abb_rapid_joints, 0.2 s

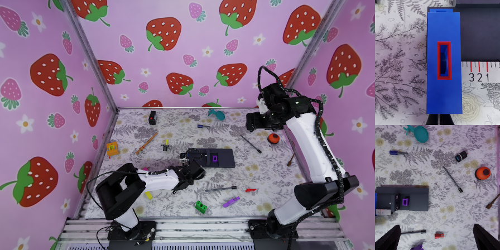R joints 13 93 112 -83 6 11, 349 -245 308, 45 1 -89, 0 -100 -1, 92. L joints -54 95 45 -20 -26 -48, 246 85 29, 53 0 -85, -2 -100 -1, 4. Camera -123 66 883, 64 0 -77, -1 -100 0
T_ROB_R: MoveAbsJ [13.2,92.8,111.9,-82.7,5.6,11.4], vmax, fine, tool0;
T_ROB_R: g_MoveTo 92.2;
T_ROB_L: MoveAbsJ [-54.3,94.5,45.0,-20.5,-26.0,-48.3], vmax, fine, tool0;
T_ROB_L: g_MoveTo 3.5;

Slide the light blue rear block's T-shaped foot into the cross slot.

T_ROB_L: MoveAbsJ [-53.0,95.3,45.8,-19.3,-25.5,-46.8], vmax, fine, tool0;
T_ROB_L: g_MoveTo 3.1;
